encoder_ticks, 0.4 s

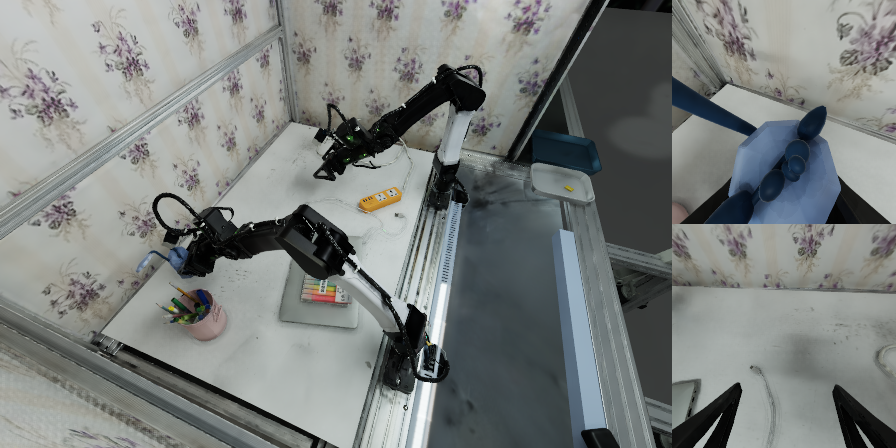R joints 27 95 53 3 19 14, 412 -139 132, 81 7 -58, 9 -100 0, 94. L joints -6 140 101 5 -26 -16, 638 319 72, 79 37 -50, 42 -91 -1, 59. Camera 82 574 770, 23 -59 -77, -93 -36 0
2352,3128,2646,2082,2260,2211,94,1977,3643,3202,2100,1757,1870,59

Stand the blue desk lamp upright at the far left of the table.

2352,3128,2646,2082,2260,2211,95,1998,3690,3217,2130,1790,1886,18
